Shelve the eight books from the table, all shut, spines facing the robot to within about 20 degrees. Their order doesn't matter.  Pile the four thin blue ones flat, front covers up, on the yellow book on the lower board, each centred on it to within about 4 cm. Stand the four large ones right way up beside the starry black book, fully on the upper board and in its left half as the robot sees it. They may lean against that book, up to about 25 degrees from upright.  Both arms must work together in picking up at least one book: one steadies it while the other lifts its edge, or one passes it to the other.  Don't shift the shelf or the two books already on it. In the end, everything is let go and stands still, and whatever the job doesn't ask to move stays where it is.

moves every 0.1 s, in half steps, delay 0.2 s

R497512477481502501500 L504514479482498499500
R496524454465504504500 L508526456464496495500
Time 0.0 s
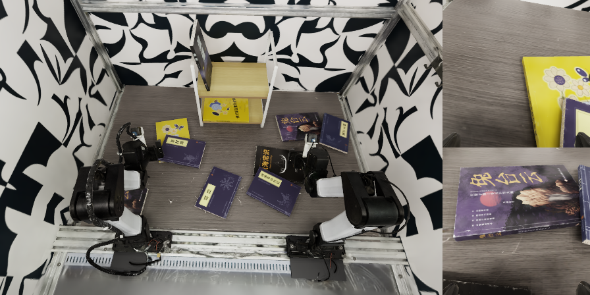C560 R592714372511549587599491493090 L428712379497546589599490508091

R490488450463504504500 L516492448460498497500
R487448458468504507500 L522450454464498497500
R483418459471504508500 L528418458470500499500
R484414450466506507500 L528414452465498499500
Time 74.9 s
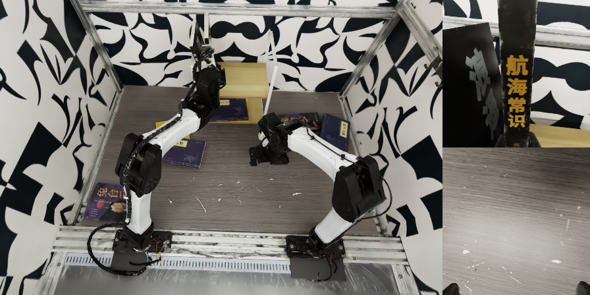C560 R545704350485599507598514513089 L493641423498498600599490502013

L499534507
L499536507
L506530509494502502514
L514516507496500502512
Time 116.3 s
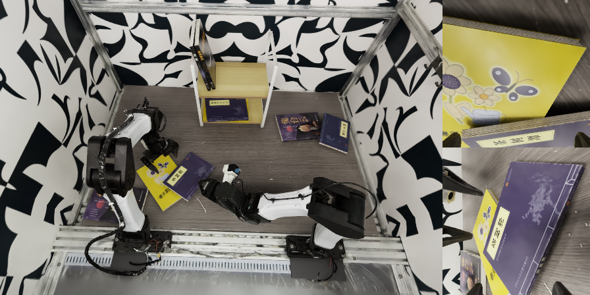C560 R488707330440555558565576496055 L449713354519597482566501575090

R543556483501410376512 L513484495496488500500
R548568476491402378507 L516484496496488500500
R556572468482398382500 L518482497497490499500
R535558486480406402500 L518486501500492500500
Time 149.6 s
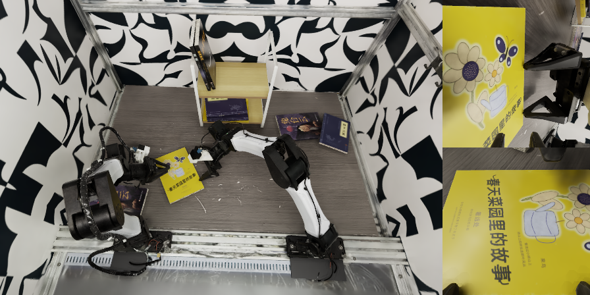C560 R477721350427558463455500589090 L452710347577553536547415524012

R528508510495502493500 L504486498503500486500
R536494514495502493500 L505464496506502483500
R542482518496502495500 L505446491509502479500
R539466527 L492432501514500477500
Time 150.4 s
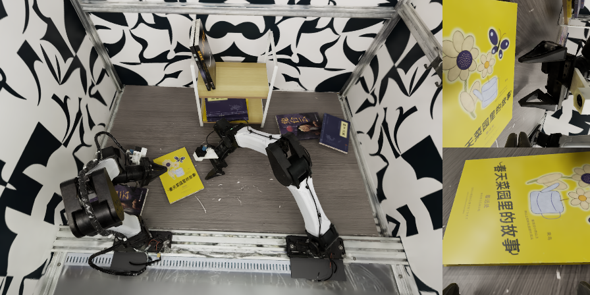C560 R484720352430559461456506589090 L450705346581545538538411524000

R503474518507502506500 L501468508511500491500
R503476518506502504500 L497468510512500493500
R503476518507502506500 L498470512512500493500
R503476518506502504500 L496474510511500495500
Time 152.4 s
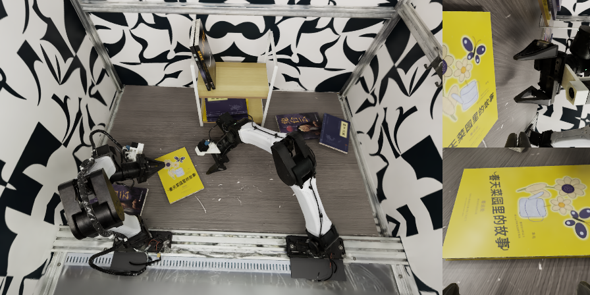C560 R485715355427558464457502590090 L450700347583538540534408518000

R502504499
hold
L486506486501504502514
R502504499 L475510469503506503513
L477512470501508502511
L482516466498508501514
L483516468496510502514
L477516470496506502507
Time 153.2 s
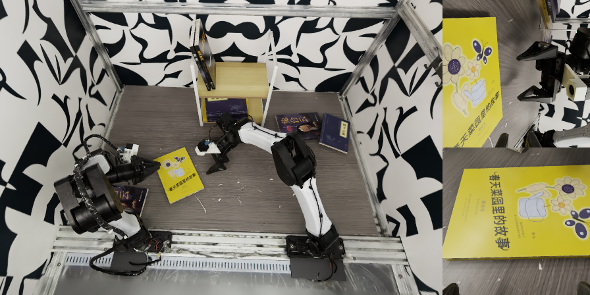C560 R485715355427558464457502590090 L445700346583538542534407516016

L479516476496506500514
L488516477494506500514
L490514480493504499508
L491514482493502499500
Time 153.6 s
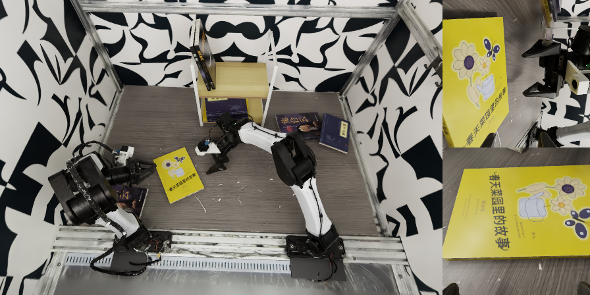C560 R485715355427558464457502590090 L441701344583537542535407515036

L489514483490502497500
L491514484490502496500
L494512485490502496500
L500510485490504496500
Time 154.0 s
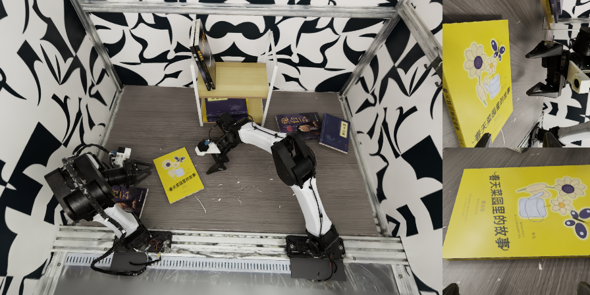C560 R485715355427558464457502590090 L438702343582538543535407514040

L505508485490504497500
L507508486490504497500
L509508485490504496500
L509508485490504496500
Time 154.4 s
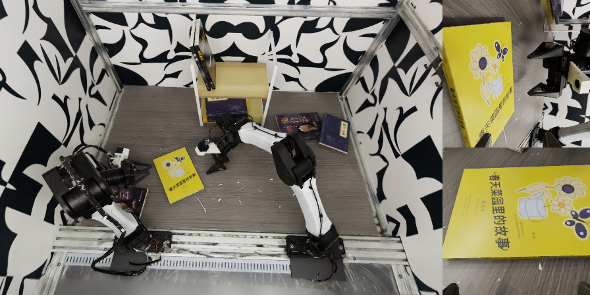C560 R485715355427558464457502590090 L437702343582538543535407515040

L509508485490504496500
L507506486492502497500
L505504491495502498500
L504504494
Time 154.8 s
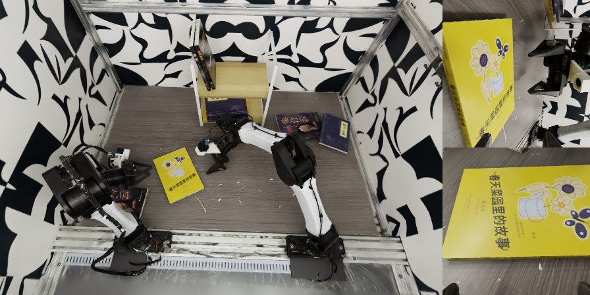C560 R485715355427558464457502590090 L437703342583538542534407516040

L504502494
L503502497
hold
hold
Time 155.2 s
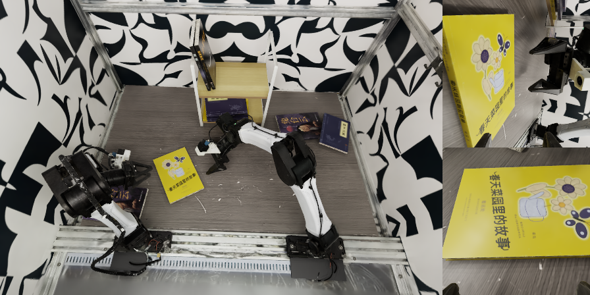C560 R485715355427558464457502590090 L437703342583538541534408517040

hold
R499500498 L500510494512512519500
R497498497 L498518490525526540500
R495494498 L500520485541540563513
R495490498499498498500 L500514485553552578513
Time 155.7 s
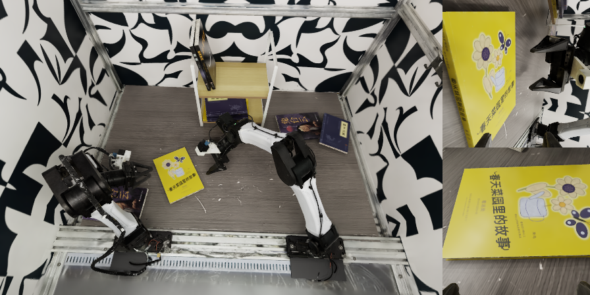C560 R485715355427558463457503590090 L437704341583540539536408516040

R493486499 L498514486557560587518
R490482502 L494516490556564590512
R486480503 L489522489550566590518
R484480502 L485524491545568590512
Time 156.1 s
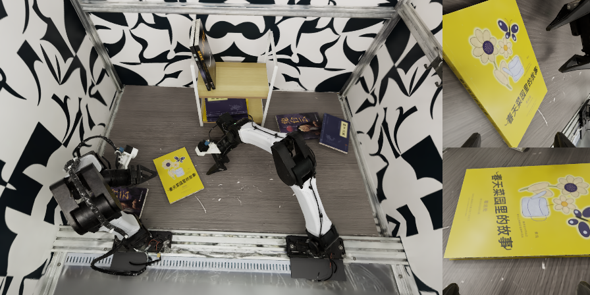C560 R485715354428559463457504590090 L439705337574559531566426484061

R483480500503498501500 L478524494541570591508
R482478503 L474524495540572592500
R481482506506498504500 L484518504540570583500
R480488508506500504500 L496514512540568572500
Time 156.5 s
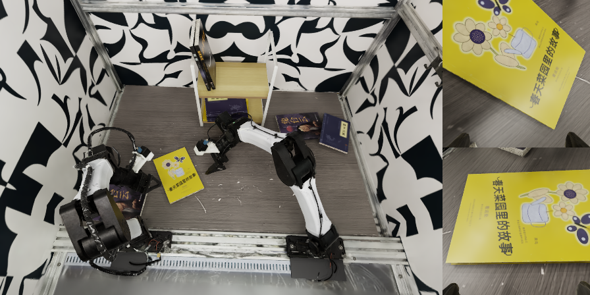C560 R484713354428558462456504590090 L440708333554581521575464445076

R484506509506500504500 L494522522533544549500
R484518509505500502500 L486530529528522532500
R488536507 L482542525518506517500
R494552500499500498500 L487544521513502510500
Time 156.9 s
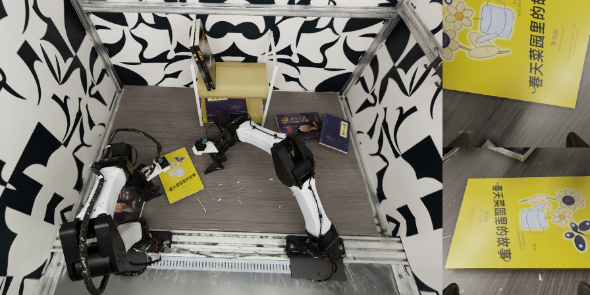C560 R483712354428558462455502589090 L443712329535592516558492419077

R496542500 L491528525512500508500
R494526500 L491510530514500507500
R493508503 L491494536517500506500
R493500503 L492492533517498504500
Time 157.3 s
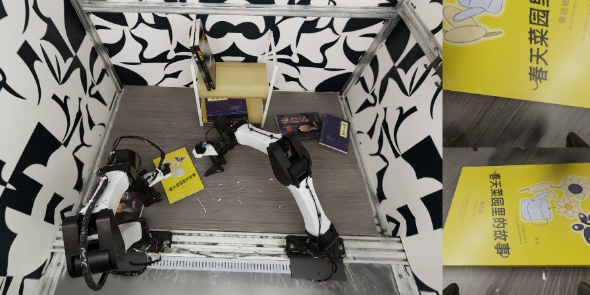C560 R483719354429559461455504589090 L441720327532594514557493418077

R493500503 L495492530515500505500
R493500503 L495492530514500503500
R494500502 L495492526512500504500
R497500503 L497494519510498503500
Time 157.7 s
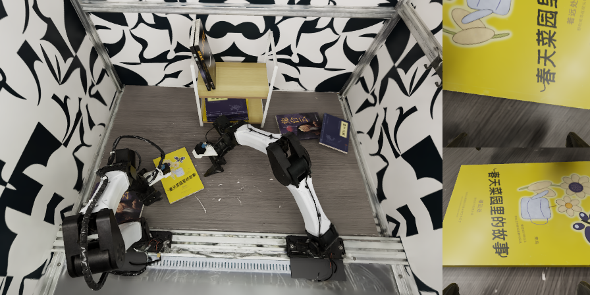C560 R482719354429558462455503589090 L441719329531594516557495418077

L498494512507498501500
L499496507
hold
hold
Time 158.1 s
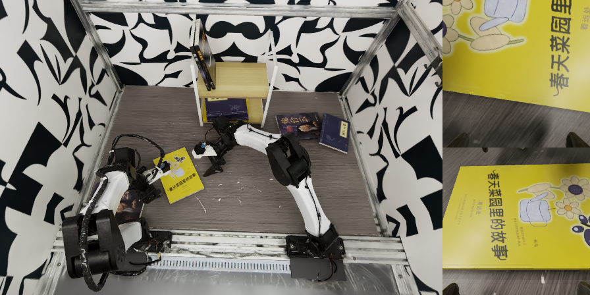C560 R482719354428558462455503589090 L440719331530593521557500418077

hold
hold
R496516502 L504514500
R493532499503502501500 L507530501500502500500
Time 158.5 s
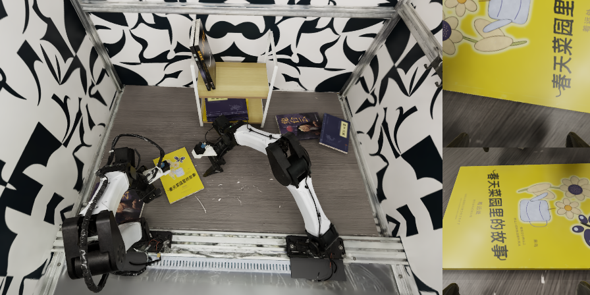C560 R482719354428558462455503589090 L440719332530593521557501418077

R493536499 L505534502
R496536495 L501530502
R497530499 L499520507
R500528500501502497500 L499520507
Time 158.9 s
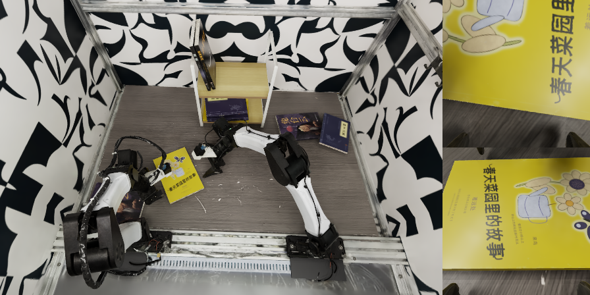C560 R481722354428558463455502589090 L441722331530593520557500418077

R494526491 L500522500
R491526484497502493500 L501522497
R488530477496500491500 L503520497497500499500
R486534471497500488500 L503520497
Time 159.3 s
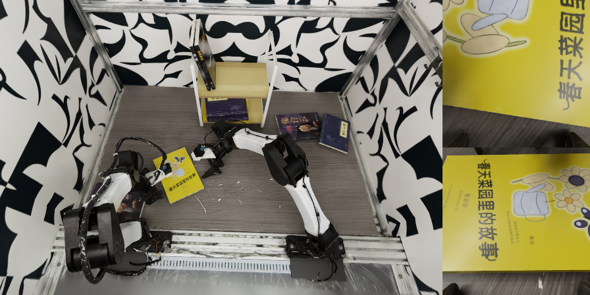C560 R479724354426557464456501590090 L441724332530593522557501418077

R490540470497500486500 L505518496499500498500
R492544469496500484500 L505518496499500498500
R496546469496500484500 L504518494
R500550468495500483500 L508516499500502496500
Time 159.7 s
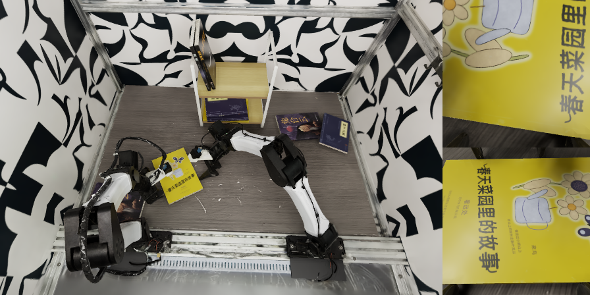C560 R477724353427557463456501590090 L442724333531592523558501418077

R503554464494498479500 L514514503501502493500
R505558464493498477500 L517510506503502492500
R505558464493498477500 L517510506503502490500
R508562460493498477500 L523508508504502490500
R509568458492498475500 L528506510504504488500
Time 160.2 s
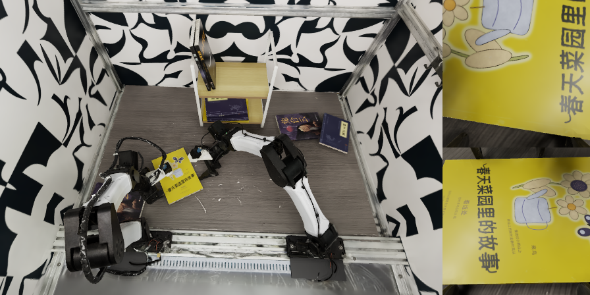C560 R477724353427558463456501590090 L442724333531592523558501418077

R509568458492498475500 L529506512505504487500
R509568458492498475500 L529506512505504487500
R509568458492498475500 L529506512505504487500
R509568458492498475500 L529506512505504487500
R509568458492498475500 L529506512505504487500
R509568458492498475500 L529506512505504487500
R509568458492498475500 L529506512505504487500
R509568458492498475500 L529506512505504487500
R509568458492498475500 L529506512505504487500
R509568458492498475500 L535482505501504482500
R509568458492498475500 L540460499498504479500
R509568458492498475500 L545438499496504474500
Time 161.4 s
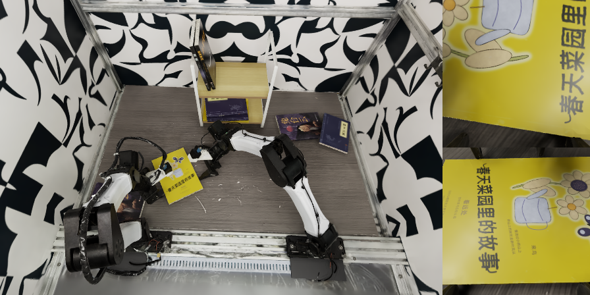C560 R477724353427558463456501590090 L442724333530592523558501418077

R509568458492498475500 L549418508496504469500
R509568458492498475500 L544426517485504458500
R509568458492498475500 L543444515475504450500
R509568458492498475500 L543460506466516438500
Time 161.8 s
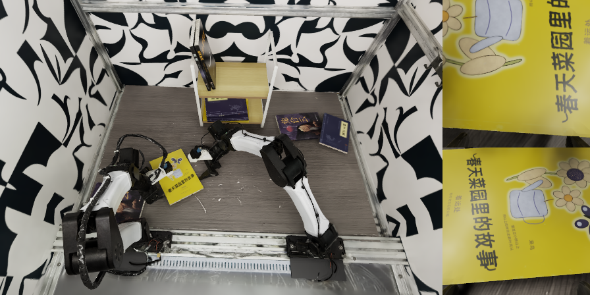C560 R477724353427558463456501590090 L443719331532593517557496418077

R509568458492498475500 L545462499468528433500
R509568458492498475500 L544458517473536433510
R509568458492498475500 L540456534475538434510
R511568459492498475500 L538456536475510439507
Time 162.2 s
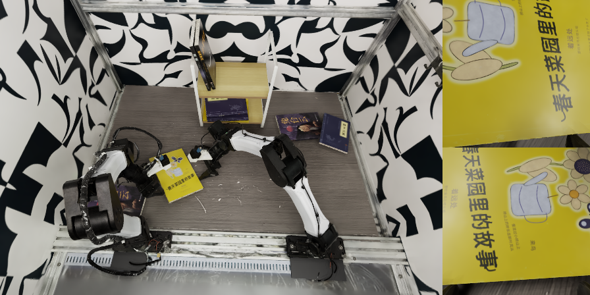C560 R477724353427558463456501590090 L444717332548587496549469418079

R510568457492498475500 L546456538478484442500
R510568457492498475500 L555452545481452447500
R510568457492498475500 L558450556478428451500
R511566459492498475500 L558450567477408455496
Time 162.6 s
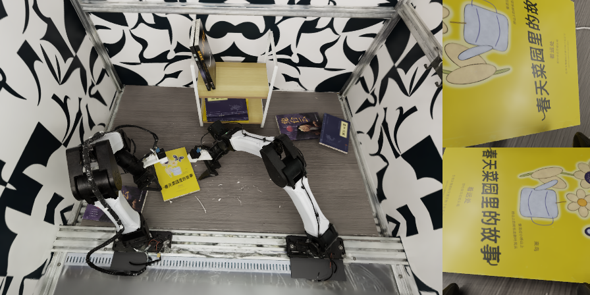C560 R477724353427558464456501590090 L442717335559578478540448425088

R510564461493498477500 L554454573479394459500
R511562463493498477500 L556450553478390457492
R512560465493500477500 L554440536479390454494
R510558466494500479500 L537440548471394449489
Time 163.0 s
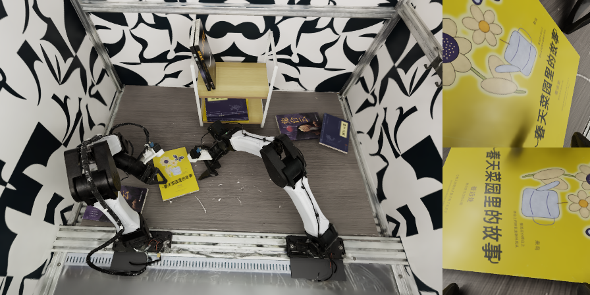C560 R477724353427558464456501590090 L446717340569573498566436460083

R511556468494500479500 L518444566463400446492
R511554469494500479500 L510444561468412442478
R511552469494500479500 L511444537477422444482
R512550471494500481500 L513446521493448451472
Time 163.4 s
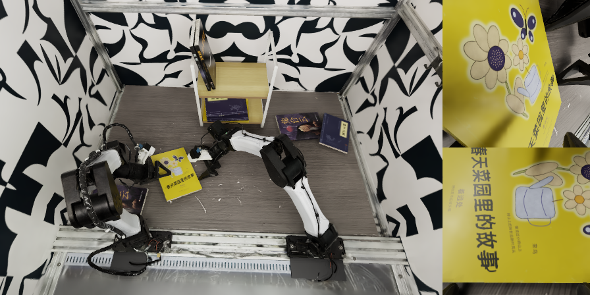C560 R477724353427558464456501590090 L448713343571567521568427501069

R511548474494500481500 L513454521502470458481
R514544475495500483500 L512474519505486465472
R514540475493500483500 L510490509506494472481
R513526479495498487500 L506498504504496477472
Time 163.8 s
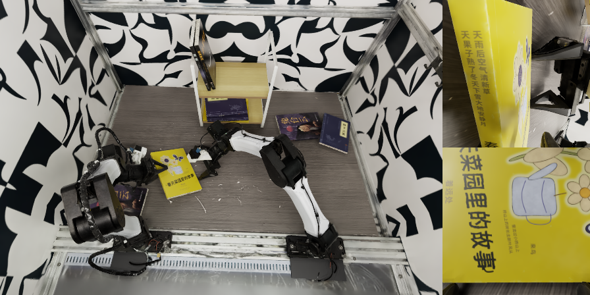C560 R476724352427558464456501590090 L449709346574556537551417524029

R514510486496498491500 L503498503503498481481
R517498489495498493500 L505496496500500485489
R520484492496498495500 L509494490498502486489
R528472495496498495500 L509476485501502482489
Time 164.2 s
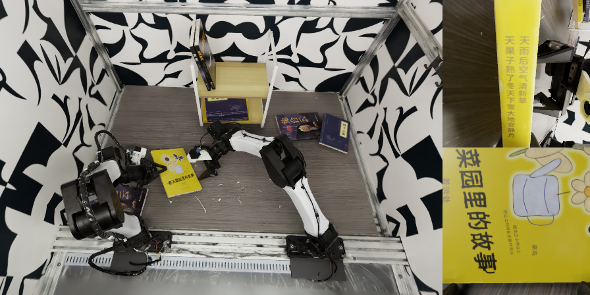C560 R476724352427558464456501590090 L449710346577551539545414524012

R535460496496498495500 L510456483502504478490
R536446505 L498440490507500475490
R536434515500500500500 L487426501511498474490
R526436517 L489432511514498477490
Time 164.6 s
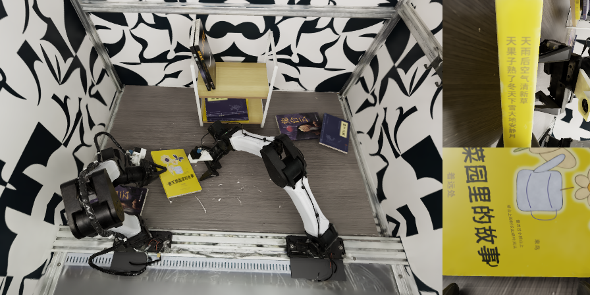C560 R478724351429558461455503589090 L449709345578550538544413524012

R514442514507500506500 L498440512517500478490
R505446507509498507500 L507456508513500479490
R500448504509498507500 L509462505510500481490
R500448504509498507500 L506462509510498481490
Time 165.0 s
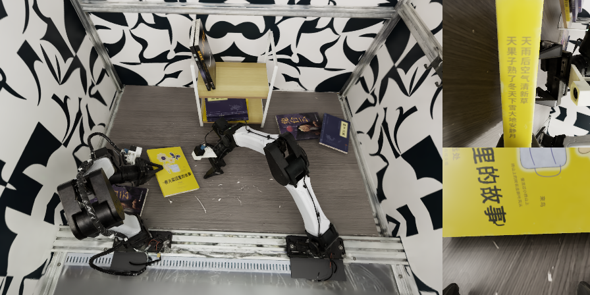C560 R482722353430559461456507590090 L447705345579547539542412523012

R500448504509498507500 L506464509510498481490
R500456504507498508500 L504466509510498483490
R502474504504498505500 L504470509509500485490
R503494501 L505478507506500489490
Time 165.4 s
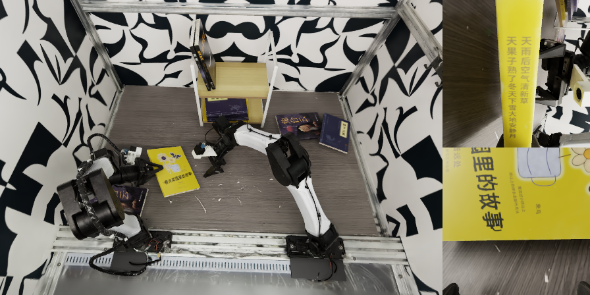C560 R482716353428559462455503589090 L447703345580544540538410522012

R503504501 L504488505503500492490
R501504502 L503496501
R499504503
R498506501
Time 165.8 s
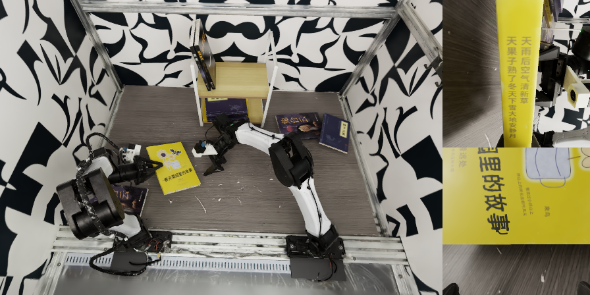C560 R482715353429559462455502589090 L448700346582539542534408519012

R500508500
R499510498
R499510498
R499510498
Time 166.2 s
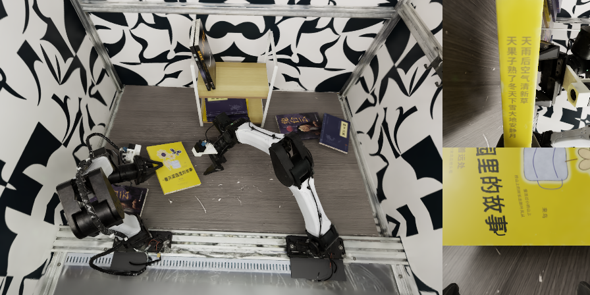C560 R482714354428558462455502589090 L448700346582538542533408519012

R500510500
R500510500
R500510500
R502508499
R500504500
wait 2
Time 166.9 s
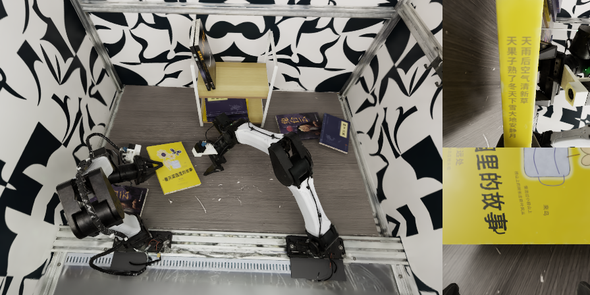C560 R482715354428558462455503589090 L448700346582538542533408519012

R526490511499508498500 L509492505505502513490
R553480524499514498500 L518480512512504523490
R602470543500528494500 L539454516532512541490
R634446558501536493500 L557434518546518555490
R649430569508544493500 L561426523558516563490
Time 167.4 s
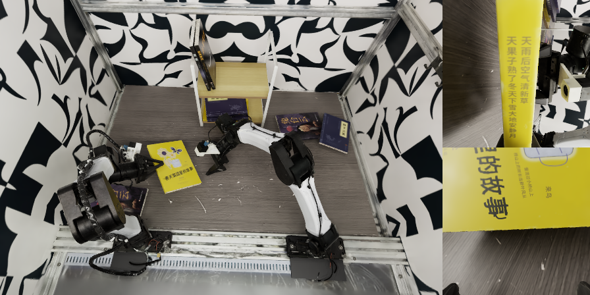C560 R489718356428559463460507591090 L451696347581541541540409512012

R651434573509546490500 L556426531566508566490
R654456565507548484500 L547422546575500567490
R653474563502550480500 L541412559581492566490
R655484562500552478500 L539396568588484561490
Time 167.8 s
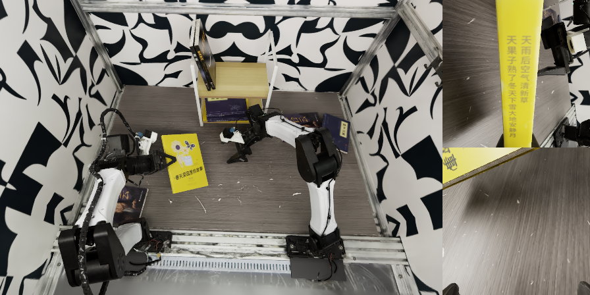C560 R514709369422560483484506598090 L465685345575551541563425478012

R656484564500554478500 L536376578596476556490
R656484566501554480500 L533354581601468547490
R655484567501556480500 L530336585603462540490
R652484572501556480500 L530320583603454529490
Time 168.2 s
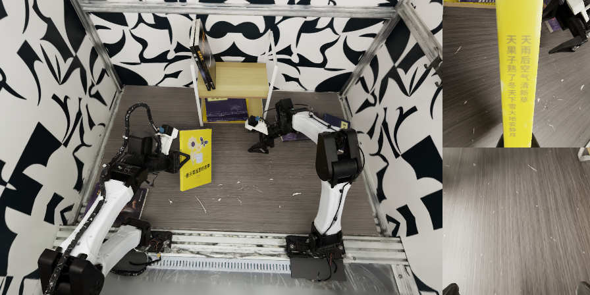C560 R539708381425566504513508599090 L477679346564557552577456454012

R651482579502558480500 L529308581603448521490
R651476590504560479500 L530304574598440512490
R653476600505562481500 L526300565592434503490
R653484604503564481500 L521292556588426492490
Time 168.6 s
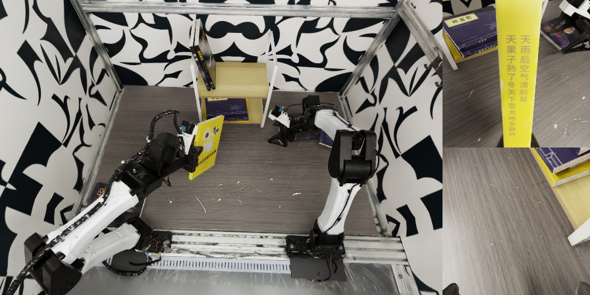C560 R561707390432570521538509592090 L487669348553550569583486446012

R653498604498568484500 L514286546583420481490
R652504602497570486500 L512286534575416467490
R653500604500572489500 L509290522567416458490
R650492603506568489500 L515320526554424452490
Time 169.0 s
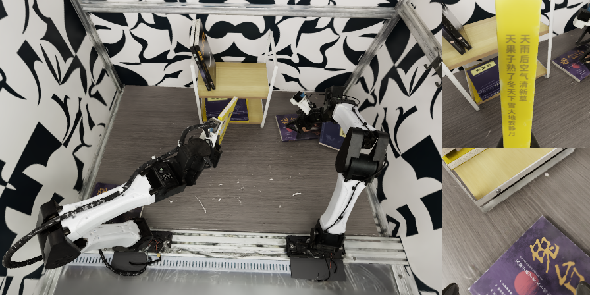C560 R584704406447574541565504576090 L501654352537531588590512458012

R646488603511562489500 L521350530542432450490
R601488573510544492500 L503380561531448455490
R559490543508528493500 L483398587525462460490
R525490518504516494500 L461410617520470464490
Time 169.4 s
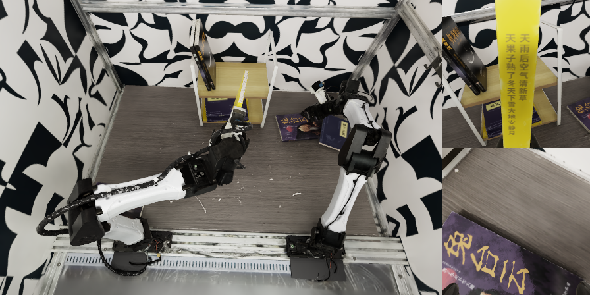C560 R606705421463574556585502553090 L514639357519510598597513480012

R513488516505510491500 L452416643518474465490
R510486515505508491500 L457432643517480467490
R510486515505506491500 L466448635518488471490
R510486513506506493500 L471456626517492472490
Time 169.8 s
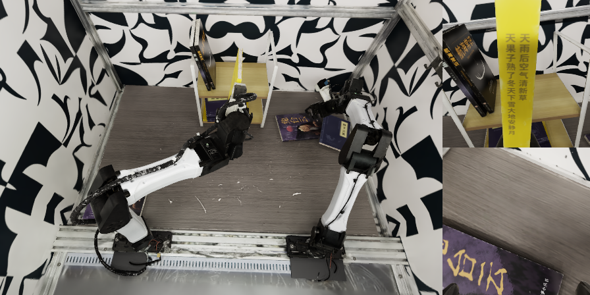C560 R610705423467575558588502547090 L512636377507507600599509492012

R507486512507504495500 L473452625519492473490
R503490507505502496500 L473438625524490469490
R502492504 L469438625524490469490
R498494501 L457448612525488471490
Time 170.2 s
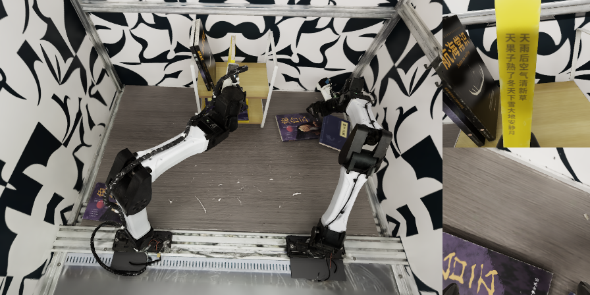C560 R612704424471575560590499544090 L509641400505509599600507494012

R497494499 L443460599525488471490
R496494500 L438472566522486474490
R495496498 L440482544521486476490
R495496498 L451492522516486481490
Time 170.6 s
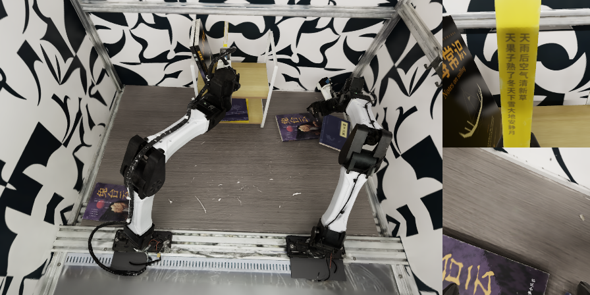C560 R613704424472575561590498544090 L505642419505506600600500495012

R497496499 L461502511514486481490
R497496499 L469512504511484485490
R499496498 L473518502508484488490
R499496498 L475516502505484491490
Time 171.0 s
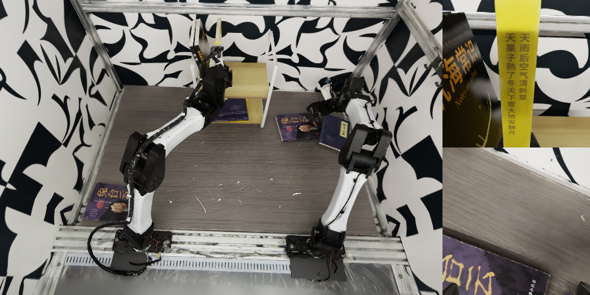C560 R612704425472574561590498544090 L501643423506502600600494495012

R499496498 L475514502503484492490
R499496498 L476512503504484494490
R499496498 L475512502502484495490
R499496498 L475514502502484495490
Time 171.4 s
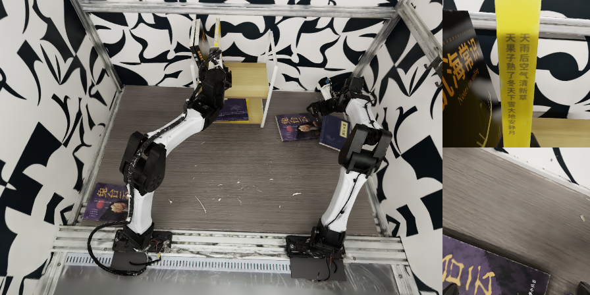C560 R612704425472574561590498544090 L500644423505501600600492495012

R499496498 L473516502502484495490
R499496498 L484510502500484496514
R499496498 L495506504499486498513
R499496498 L500502500500488500519
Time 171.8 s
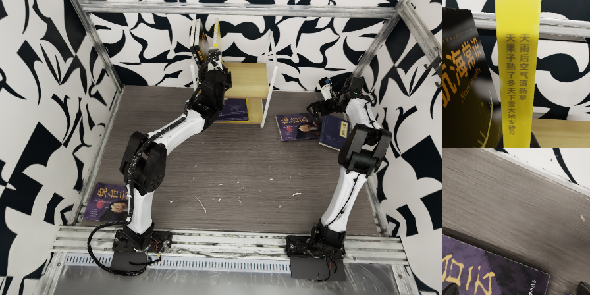C560 R612704425472574561590498544090 L500644423504499600599490496013

L502484495505490496509
L494460479510488494507
L491452463512486493500
R499504498 L488450429512486493500
